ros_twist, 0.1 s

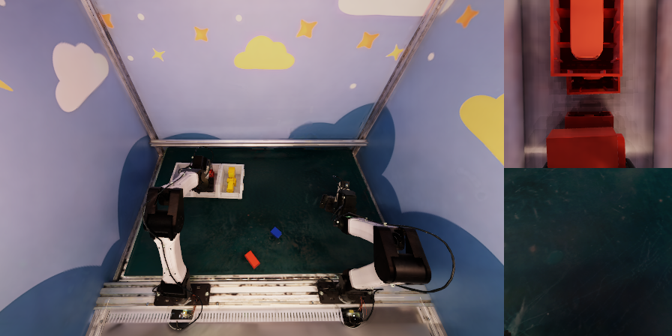R 369 -350 63, 76 -20 -62, -27 -96 -1, 97. L 460 271 40, 38 -1 -92, -4 -100 0, 42. Camera -113 48 908, 63 -1 -78, -1 -100 0

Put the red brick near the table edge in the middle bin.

right_twist: {linear: {x: 0.000, y: 0.000, z: 0.000}, angular: {x: 0.00, y: 0.00, z: 0.00}}
right_gripper: {position: 0.097}
left_twist: {linear: {x: 0.004, y: -0.001, z: 0.000}, angular: {x: 0.00, y: 0.00, z: 0.00}}
left_gripper: {position: 0.000}
